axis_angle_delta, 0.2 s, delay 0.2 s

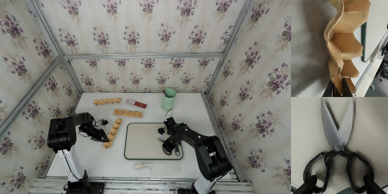R 272 -179 27, 6 6 -100, 75 -66 0, 75. L 281 254 33, -17 -67 -72, -18 -70 70, 10. Camera -108 -53 916, 67 6 -74, 6 -100 -2

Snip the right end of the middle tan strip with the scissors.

right position: 0.0 0.0 0.0; gripper: 7.4
left position: -0.3 0.1 4.1; rotation: 0.81 0.17 -0.57 9.3; gripper: 0.0
